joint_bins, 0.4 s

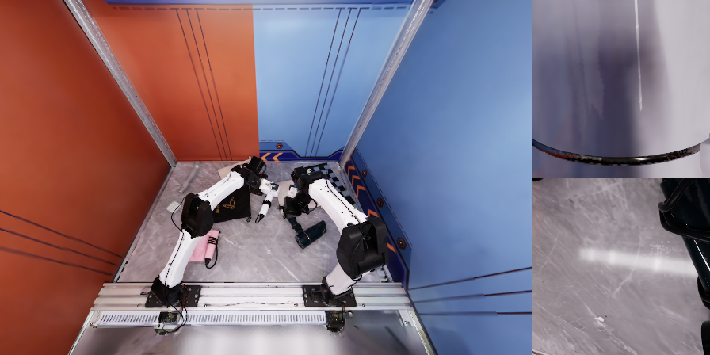R joints 17 98 82 -73 -21 17, 281 -160 137, -7 34 -94, -3 -94 -34, 0. L joints -34 143 132 -50 8 76, 484 -46 73, 33 -37 -87, -85 28 -44, 65. Camera -54 -64 793, 65 0 -76, 0 -100 -1

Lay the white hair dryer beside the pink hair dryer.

125 125 126 128 128 125 0 125 133 175 87 121 114 66
